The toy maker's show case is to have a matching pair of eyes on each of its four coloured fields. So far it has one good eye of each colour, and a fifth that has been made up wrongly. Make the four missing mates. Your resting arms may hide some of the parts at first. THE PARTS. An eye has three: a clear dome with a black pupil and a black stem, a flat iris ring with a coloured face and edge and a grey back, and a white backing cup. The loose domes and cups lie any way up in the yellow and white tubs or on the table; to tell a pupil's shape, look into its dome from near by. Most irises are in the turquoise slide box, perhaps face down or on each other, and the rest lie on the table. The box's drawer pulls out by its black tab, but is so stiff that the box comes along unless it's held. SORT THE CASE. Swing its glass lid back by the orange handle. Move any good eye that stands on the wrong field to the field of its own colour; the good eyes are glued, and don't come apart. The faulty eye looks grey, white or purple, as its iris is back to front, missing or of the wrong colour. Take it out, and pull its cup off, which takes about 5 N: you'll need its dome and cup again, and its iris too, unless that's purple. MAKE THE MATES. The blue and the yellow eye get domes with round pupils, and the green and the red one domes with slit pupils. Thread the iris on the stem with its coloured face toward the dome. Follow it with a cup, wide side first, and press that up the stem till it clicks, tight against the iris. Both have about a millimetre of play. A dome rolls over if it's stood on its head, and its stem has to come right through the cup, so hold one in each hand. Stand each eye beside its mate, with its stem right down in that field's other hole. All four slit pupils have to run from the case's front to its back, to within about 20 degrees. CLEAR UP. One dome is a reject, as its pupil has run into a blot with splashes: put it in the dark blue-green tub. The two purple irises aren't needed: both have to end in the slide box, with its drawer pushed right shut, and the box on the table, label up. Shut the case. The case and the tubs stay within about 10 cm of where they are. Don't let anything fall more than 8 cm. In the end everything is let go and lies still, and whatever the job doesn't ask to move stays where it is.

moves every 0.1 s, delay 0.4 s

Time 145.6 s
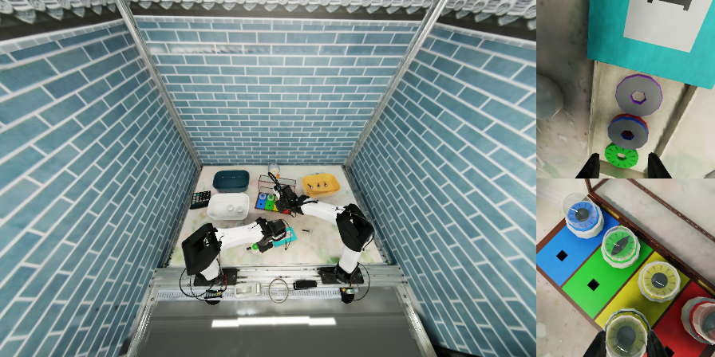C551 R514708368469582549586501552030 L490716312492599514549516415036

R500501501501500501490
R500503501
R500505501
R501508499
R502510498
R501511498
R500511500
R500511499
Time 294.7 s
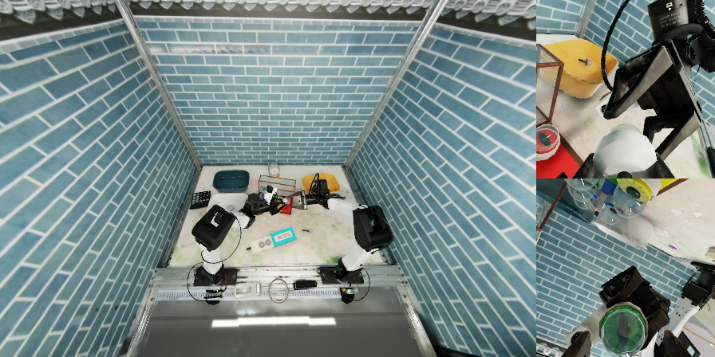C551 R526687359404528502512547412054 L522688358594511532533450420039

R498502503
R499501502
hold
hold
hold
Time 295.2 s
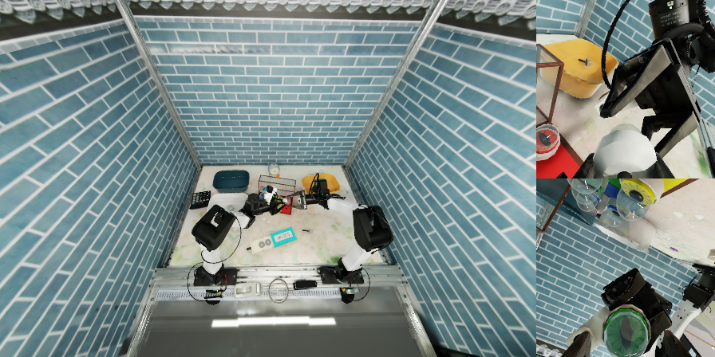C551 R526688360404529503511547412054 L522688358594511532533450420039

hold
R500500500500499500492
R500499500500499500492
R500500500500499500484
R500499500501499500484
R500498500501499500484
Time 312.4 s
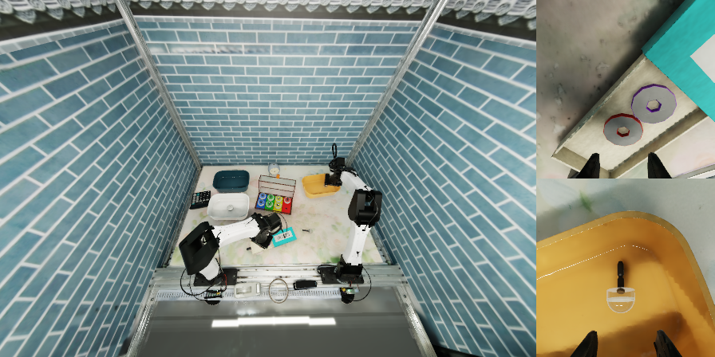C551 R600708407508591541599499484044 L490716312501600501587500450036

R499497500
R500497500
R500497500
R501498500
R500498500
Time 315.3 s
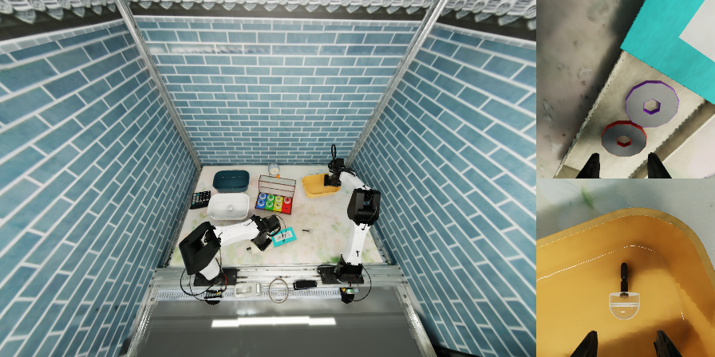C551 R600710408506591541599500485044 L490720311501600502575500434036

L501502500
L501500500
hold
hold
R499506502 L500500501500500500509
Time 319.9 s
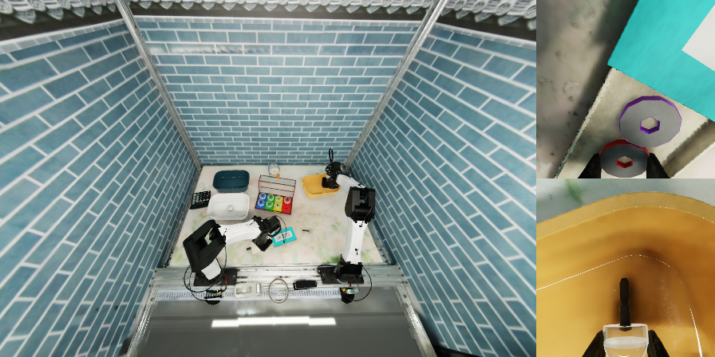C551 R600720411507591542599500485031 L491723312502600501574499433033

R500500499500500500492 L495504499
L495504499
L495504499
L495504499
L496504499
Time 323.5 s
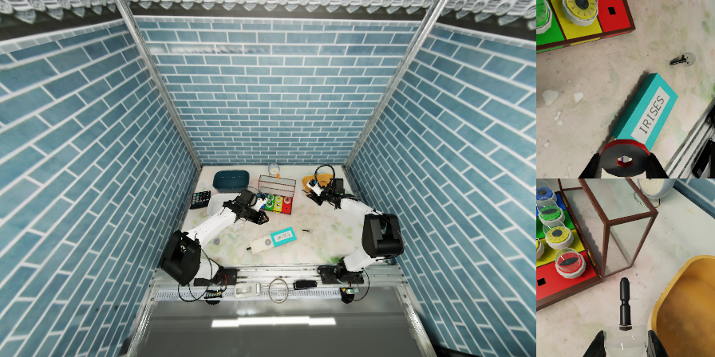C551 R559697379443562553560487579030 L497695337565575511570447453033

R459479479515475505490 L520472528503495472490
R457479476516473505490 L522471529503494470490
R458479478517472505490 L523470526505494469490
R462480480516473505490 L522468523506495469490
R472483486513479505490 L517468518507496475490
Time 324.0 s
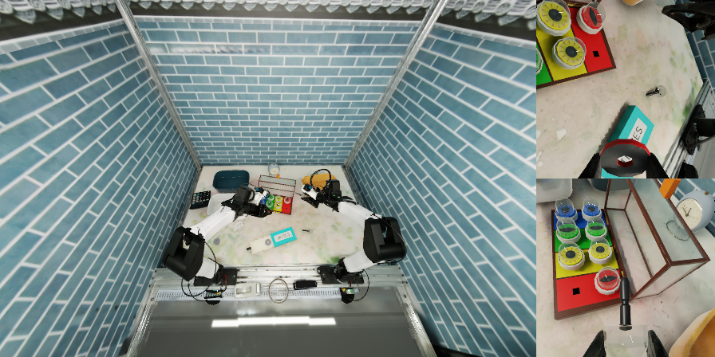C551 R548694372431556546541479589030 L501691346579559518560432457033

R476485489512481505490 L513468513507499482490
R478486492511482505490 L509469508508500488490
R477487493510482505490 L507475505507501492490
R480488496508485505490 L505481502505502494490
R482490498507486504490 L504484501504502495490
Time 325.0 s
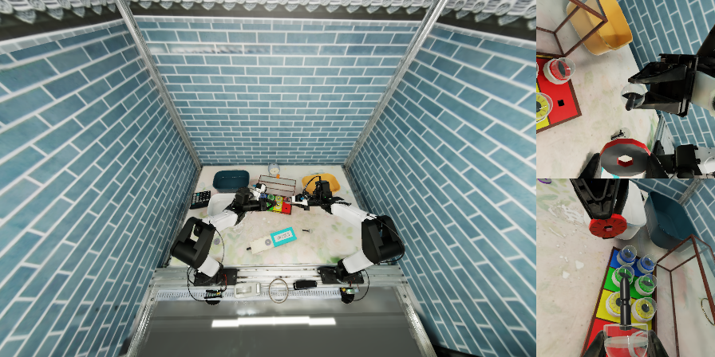C551 R529689361414545523502458591030 L508685355592528527537416461033

R489494497502491504490 L501497501
R492494498501493504490 L500497501
R494495499500495503490 L500497501
R494495500499495503490 L500497501
R494495500499496503490
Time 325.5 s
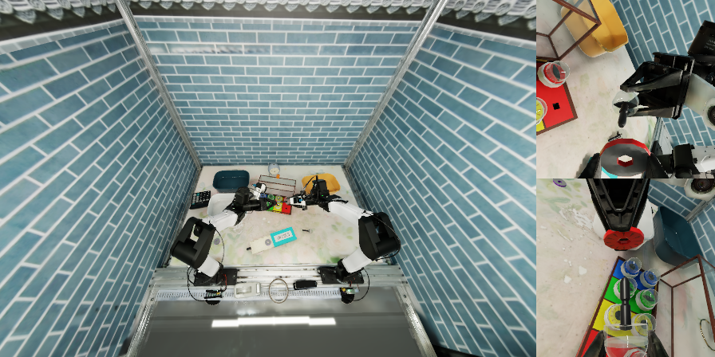C551 R526689360412544517493452587030 L508684355593527527536416460033

R494495500498496503490
R496496499499496503490
R497497499499497502490
R499498499
hold
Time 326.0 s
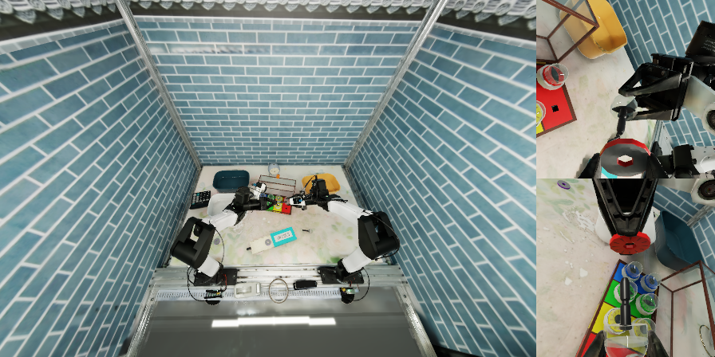C551 R525688360411543515491451586030 L509683355593526527536416459033

hold
hold
hold
hold
L503502500
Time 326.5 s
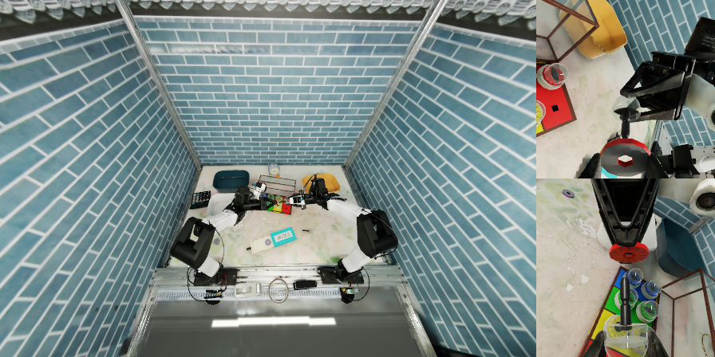C551 R524687359409541511489451587030 L509683355593526527536416459033

L506503501
L508504501501498500490
L510505502
L511506502
L510508503499498500490
L508509504498498500490
L505509504498498500490
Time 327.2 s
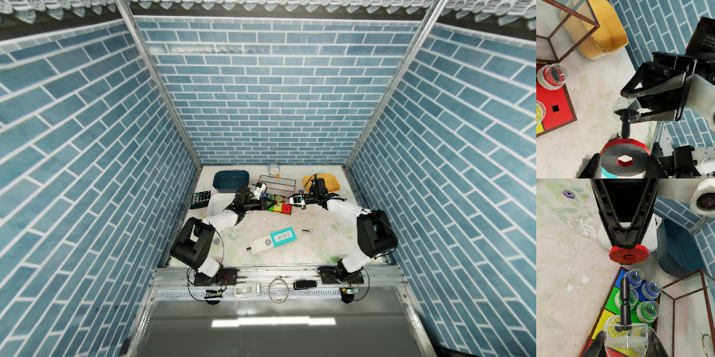C551 R524687359409541511489451587030 L509683355592527528537417459033

L504506504
L503506503
L503506503
L503506502
L503505502
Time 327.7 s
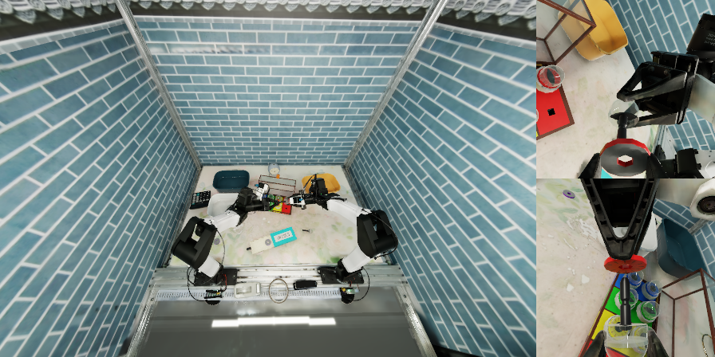C551 R524687359409541511489451587030 L512683355592527529538417458033

L502503501
hold
hold
hold
hold
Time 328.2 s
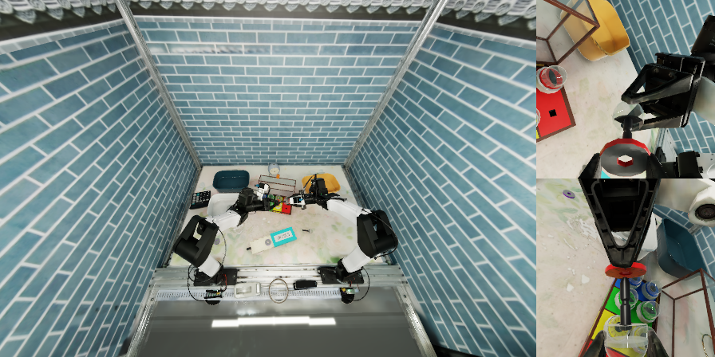C551 R524687359409541511489451587030 L512684355592527529538417459033

hold
L500500498
L501499497
L501500497
L500500497
L499499498
L499499498
L499500498
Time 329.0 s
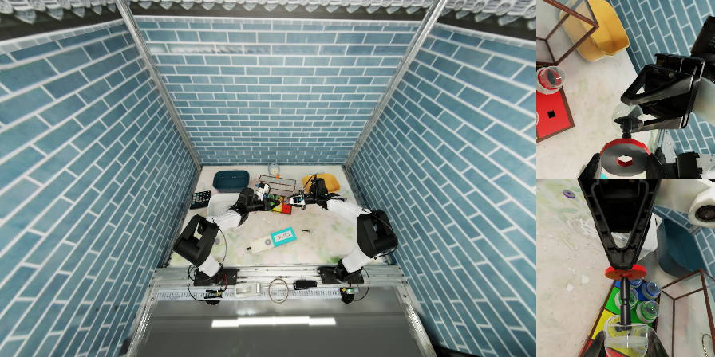C551 R524687359409541511489451587030 L513685355592527530537417459033

L499500498
L499500498
L499499498
L499499498
L499500498
L499500498
L499500498
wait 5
L501501500
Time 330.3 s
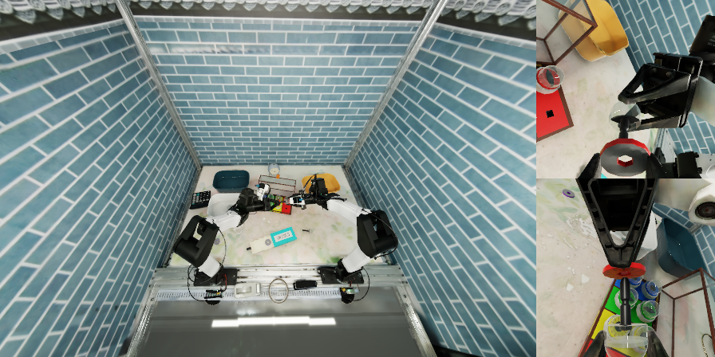C551 R524687359410541511489451587030 L513684355592527530537417459033

L502501501
L503501501
L504501502
L504502503
L505502504
L505502505
L505502506
L506502506
L507502506
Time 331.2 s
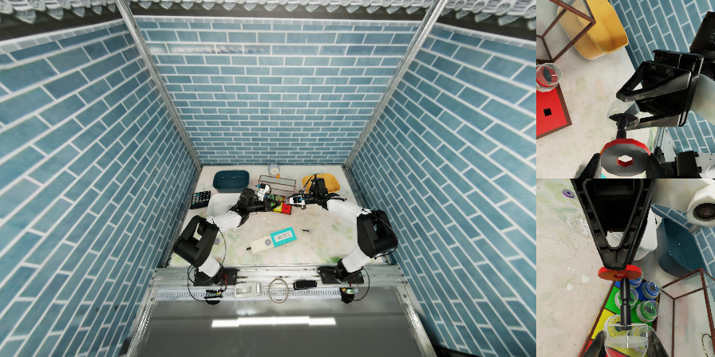C551 R524687359410541511489451587030 L514684354592527529537417459033

L509503507
L511503507
L513503507
R498498498 L514502506
R497497497 L515502505
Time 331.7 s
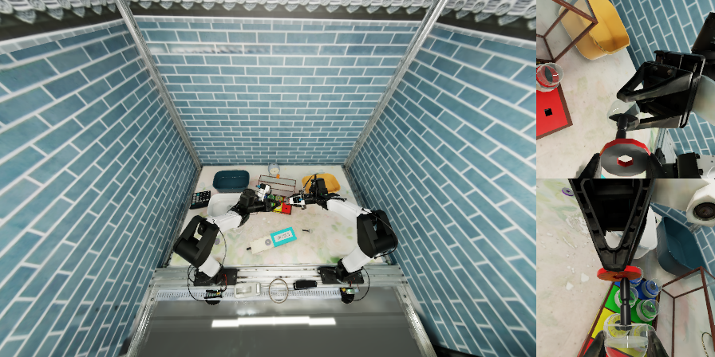C551 R524688360410542512489451587030 L514685354591528530538417460033

R495497496500498502490 L500500500500500500490
R495496495500497502490 L500500500
R494496494500497503490
R495496495500497503490
R495496495500497503490
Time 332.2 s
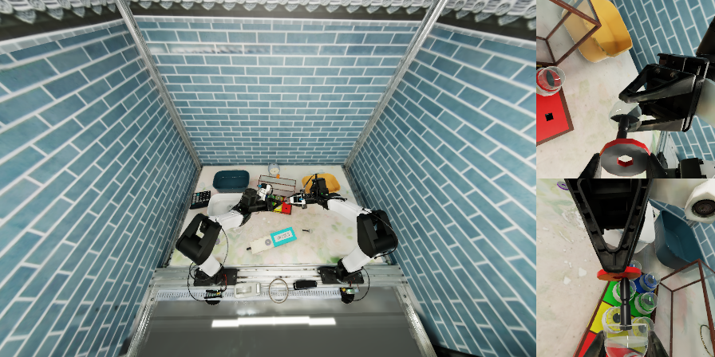C551 R525688361411543514491452587030 L515686356591528531539417461033

R495496495500497502490 L496499498
R495497495500498502490 L491498497
R496497495500498502490 L491498496
R499498497 L490497497
R502500498 L491499497
R503502499 L490500497500502501490
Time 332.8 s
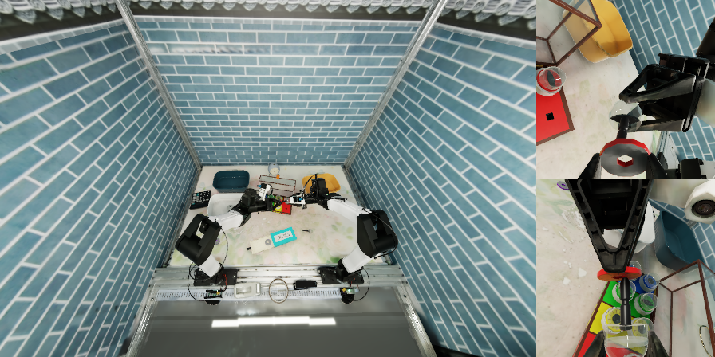C551 R525688361411543514490451587030 L515686356591528532539417461033

R504503501 L490500498
R505504503499503498490 L489500499501502501490
R506505505500504497490 L489499498
R507505506500504497490 L490498498
R506505506500504497490 L493498498
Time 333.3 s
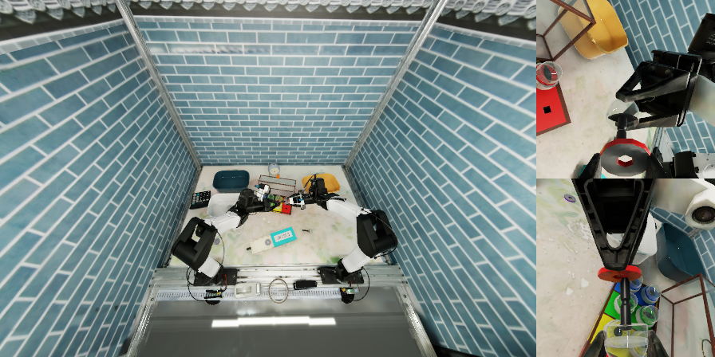C551 R523687359409539510488451586030 L513683354592527530538416461033

R505504506500504497490 L496499499
R505504505500503497490 L496500500
R504503504500502498490 L496500500
R503501502 L496500500
L497499500
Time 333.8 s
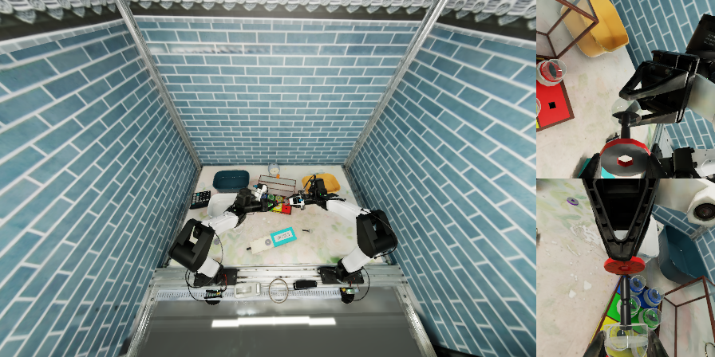C551 R522687358408539509488451587030 L510683353592528529538416461033

hold
hold
hold
hold
R499498501
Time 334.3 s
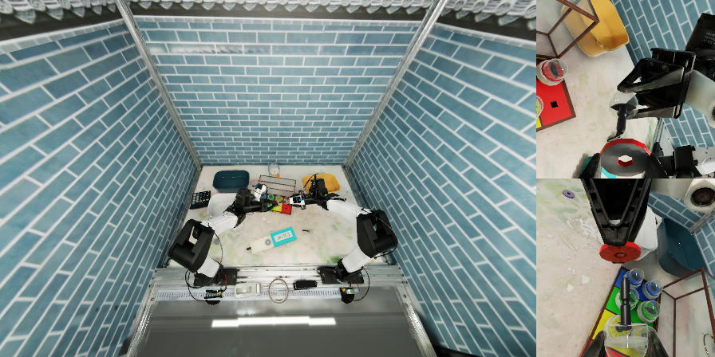C551 R524688359409541511489452587030 L509683353592528528538417460033

R499498501
R499498501
R499498501
R499498501
R499498501
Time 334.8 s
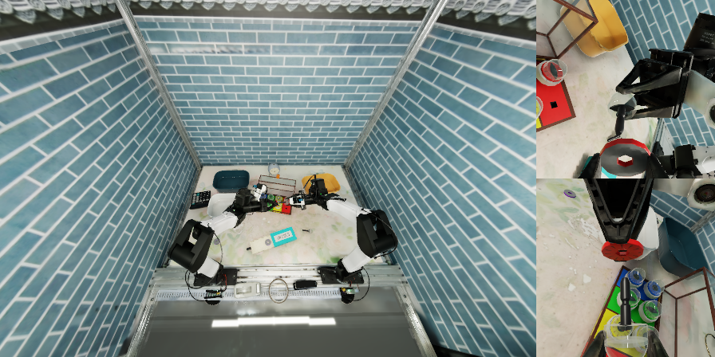C551 R524688359410541511489452587030 L509683353592527528537417459033

R499498501
R499498501
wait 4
L503502502
L506503503
L508504504
L509505506
L510506509500500499490
L512505510
L512501509
L511497507
L509496506503499498490
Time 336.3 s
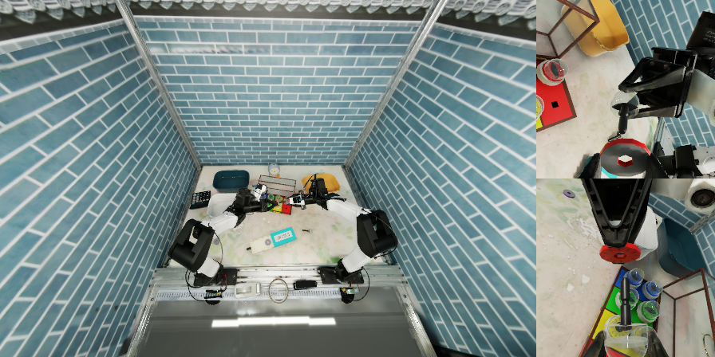C551 R524688359409541511489452587030 L509684353592528528538417460033

L508496506
L507498506
L506499505
L505499505
L503498504
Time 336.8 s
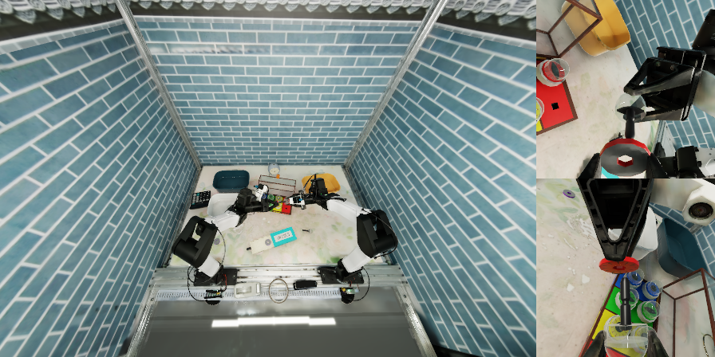C551 R524688359409541511489452587030 L511685354592528528537417460033

L502498503
hold
hold
hold
hold
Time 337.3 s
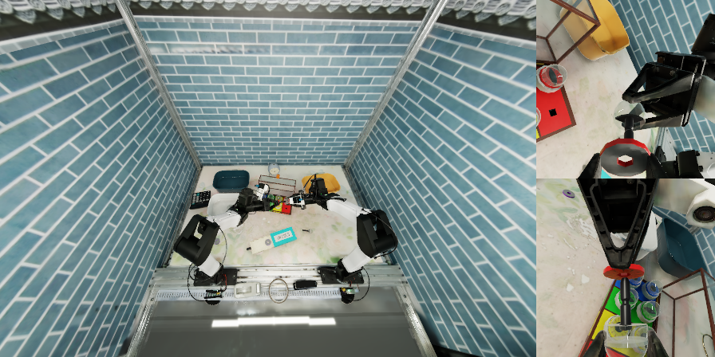C551 R524688359409541511489451587030 L512685355592526529537417459033

hold
L500499498
L501499496
L501499497
L500499497
L499499498
L499499499
L499499499
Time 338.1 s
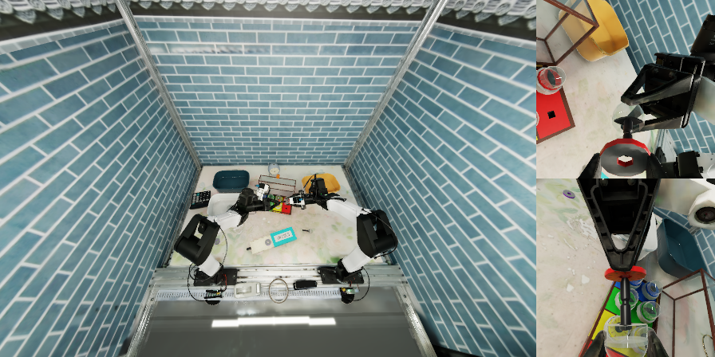C551 R524687359409541511489451587030 L513685355592526529537417459033

L499498498
L499499498
L499499498
L499499498
L499499498
L499499498
L499500498
L499501499
L499503499
L499503499
L499502499
L499502499
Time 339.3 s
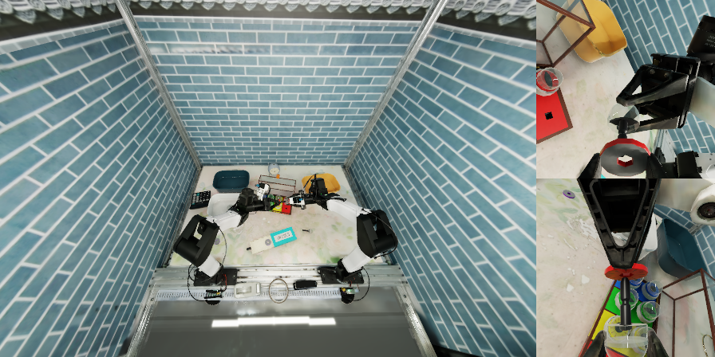C551 R524687359409541511489451587030 L513684355592526529536417458033

hold
hold
hold
hold
hold
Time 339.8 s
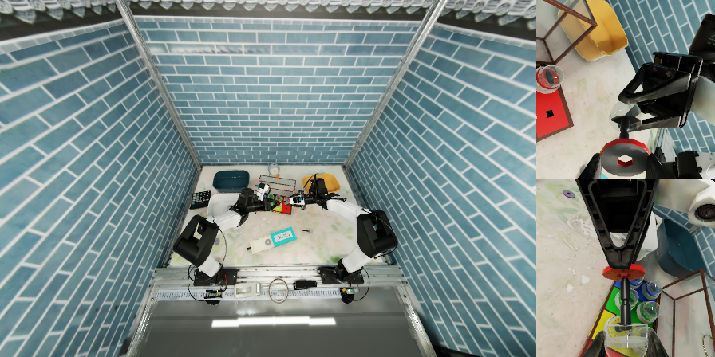C551 R524687359409541511489451587030 L513684355592526529537417459033

L501500501
L502500502
L504501502
L505501503
L506501503
L506502504
L507502505
L507502506
L508502507
L509502507
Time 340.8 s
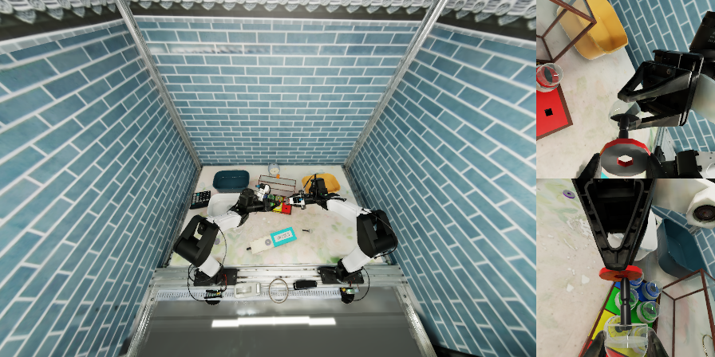C551 R523687359409541511489451587030 L513685354592527529537417459033

L511503507
L512503507
L514503507
R498500498 L515504507
R497499497 L516503506
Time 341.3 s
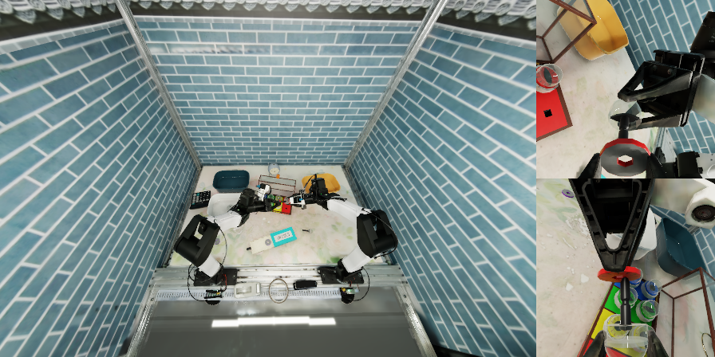C551 R524687360409541512489451587030 L514685355592527529537417459033

R496498495 L500500500500500500490
R495497494 L500500500
R495497494500497502490
R496497494
R496497495
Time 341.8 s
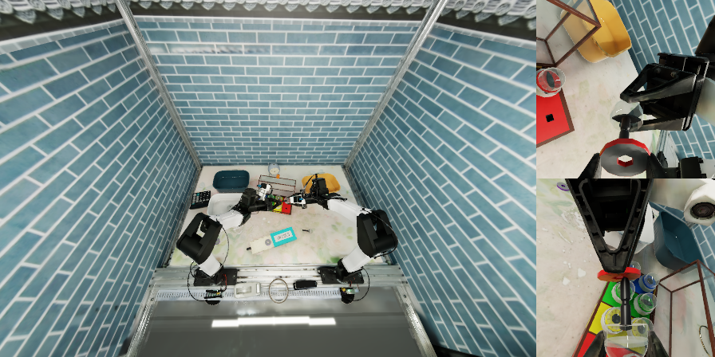C551 R525688361411542514491451587030 L515686356591527531538417460033

R496497495 L496499499
R496497495 L492498497
R497497495 L491497497
R499498497 L491497497
L492497498
R502501500 L492498498
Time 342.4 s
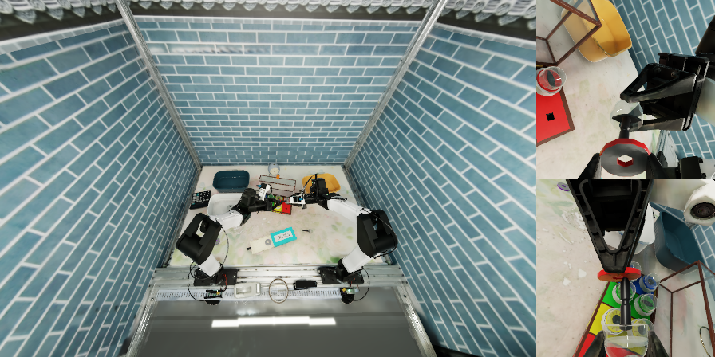C551 R525688361410542514490451587030 L515686356591527530538417460033

R504502502 L491499499501501501490
R506504506500504497490 L490499498
R508505508501505497490 L488499498501501500490
R507505507501505497490 L491500498
R506505506500505497490 L494500498
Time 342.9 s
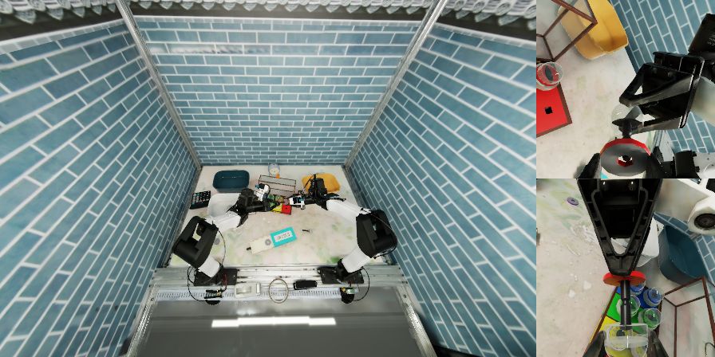C551 R522687358408539508487451586030 L513684354592527529537416460033

R506504506500504497490 L497500499
R504502505501503498490 L497499500
R502500503 L497499500
L497499500
L498499500
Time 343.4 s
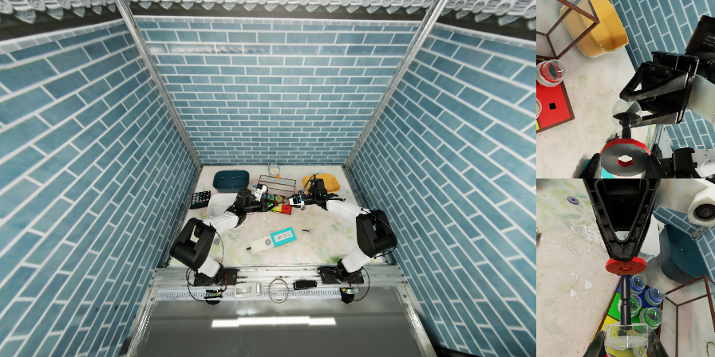C551 R523687358408539509488452587030 L510684353592527529537416461033

hold
hold
hold
hold
L502501502
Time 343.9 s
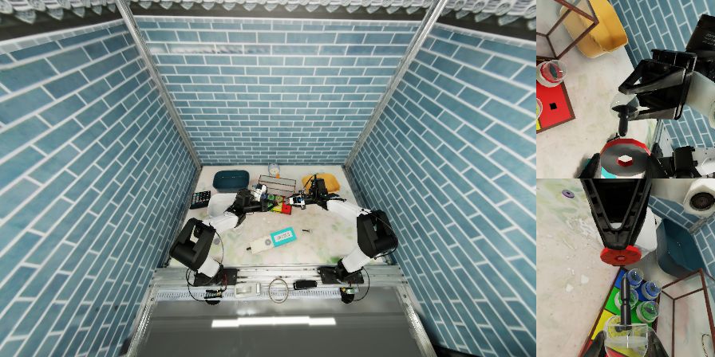C551 R523688359409541512489451587030 L510684353592526529536416459033

L505502503
L506502504500501500490
L509503505
L511504507
L512503508
L510500508
L509497506
L508497506
L508498506
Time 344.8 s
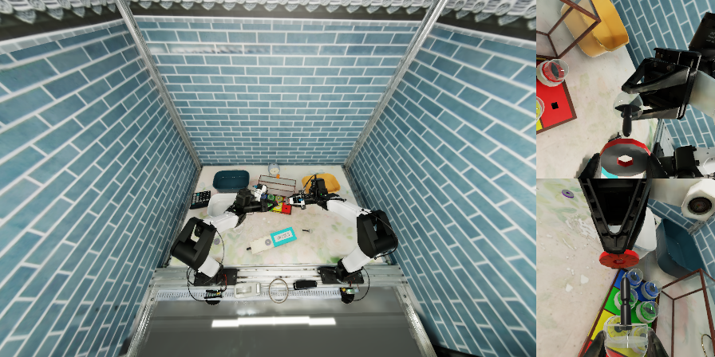C551 R523687359409541512489451586030 L510685354592527528537416460033

L506498505
L503499504
L501499502
hold
hold
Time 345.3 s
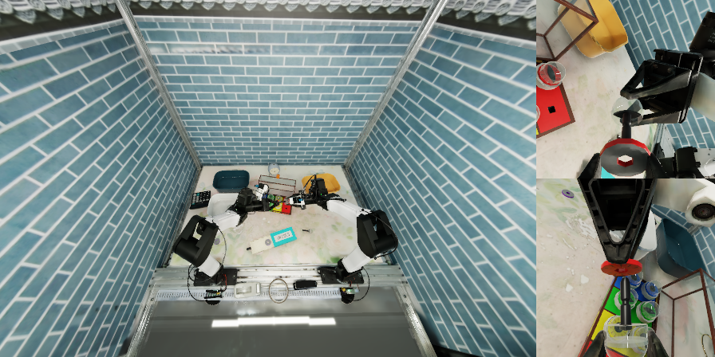C551 R523687359409541512489451586030 L512685354592527527536416459033

hold
hold
L501501500
L502501500
L503501500
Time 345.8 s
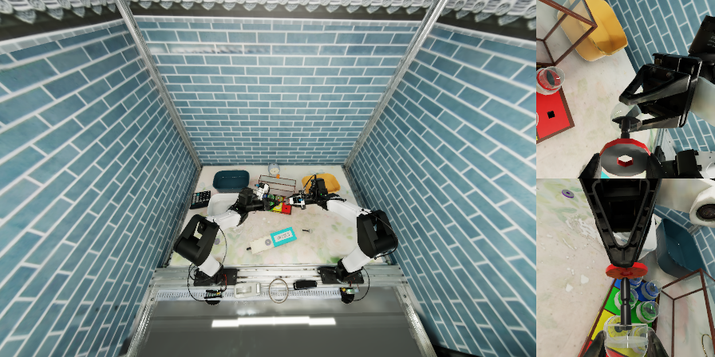C551 R523687359409541512489451586030 L512684355592526528536417458033

L504501500
L504500501
L504500501
L503500502
L503500502
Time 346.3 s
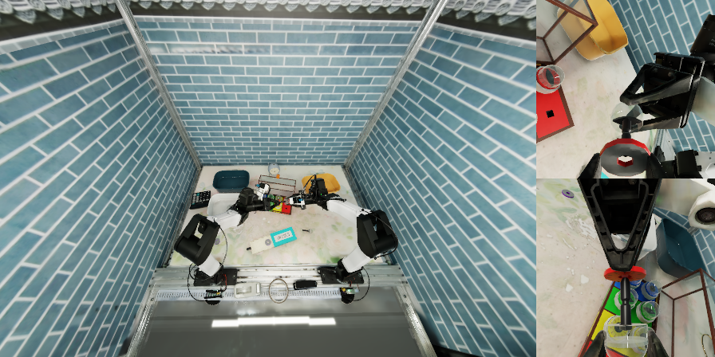C551 R523687359409541512489451586030 L513685355592526528536416459033

L504500502
L504500501
L504500501
L503501501
L504501502
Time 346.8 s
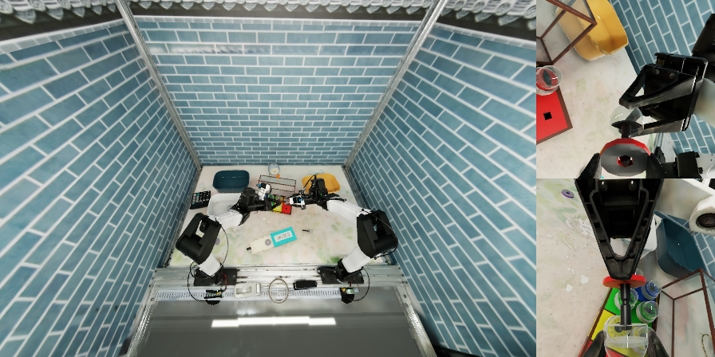C551 R523688359409541512489451586030 L515685356592526528536416459033

L505501502
L507501503500500500490
L508501503
L507501503
L507501502
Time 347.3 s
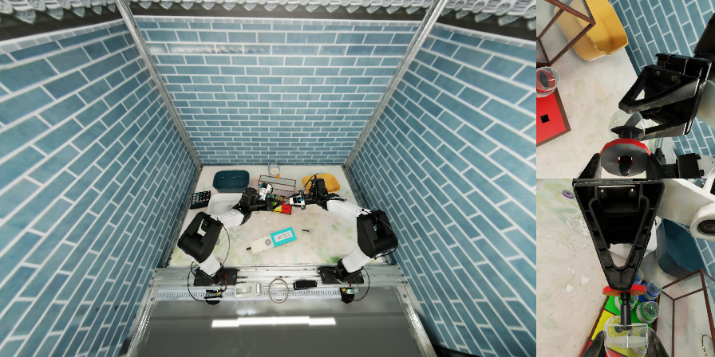C551 R523687359409540512489451586030 L516686356592526528536416459033

L507502502
L507502503
L505501502
L502500501
hold
